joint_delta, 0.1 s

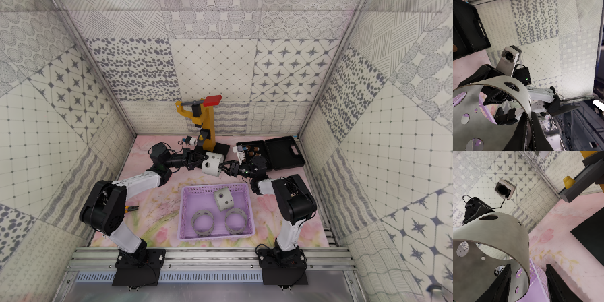R joints 18 104 45 61 -58 46, 362 -40 196, 26 97 1, 68 -18 -71, 44. L joints -19 96 54 49 66 -85, 340 28 284, 8 -99 7, -19 5 98, 5. Camera -118 -60 895, 63 -1 -78, 0 -100 1

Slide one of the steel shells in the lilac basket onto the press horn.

R503503510486507493499 L500500500500500500495
